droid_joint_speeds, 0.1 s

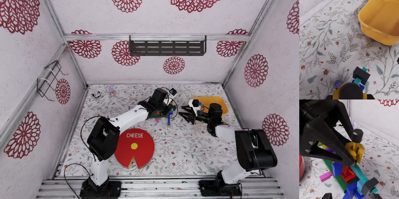R joints 3 93 39 37 -56 -14, 376 -140 168, 48 86 -17, 87 -49 0, 42. L joints -40 112 88 -15 4 10, 416 -64 175, 56 -56 -61, -76 -64 -10, 31. Camera -129 61 885, 64 -1 -77, -1 -100 0

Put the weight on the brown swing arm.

[0.00, 0.00, 0.00, 0.00, 0.00, 0.00, 0.52, 0.00, 0.00, 0.00, 0.00, 0.00, 0.00, 0.78]
